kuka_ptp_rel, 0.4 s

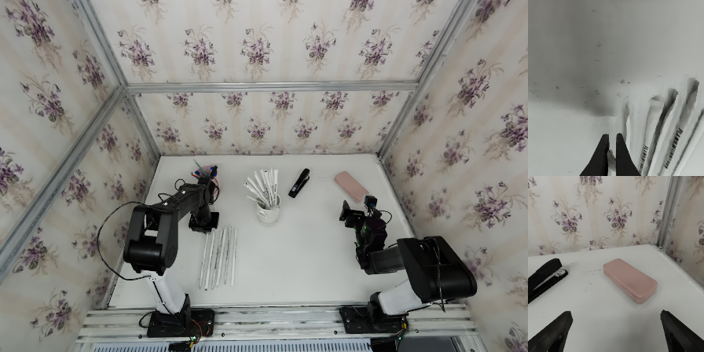R joints 3 89 12 66 11 4, 364 -314 118, 98 -13 -17, -14 -99 -4, 84. L joints -8 105 68 -55 1 -6, 306 261 35, -4 -1 -100, -4 -100 1, 6. Camera -126 51 877, 65 -1 -76, -2 -100 0

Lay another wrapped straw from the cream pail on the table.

L: PTP_REL {A1 -0.05, A2 0.05, A3 -0.11, A4 0.30, A5 0.01, A6 -0.15}
L: GRIP(16.8)
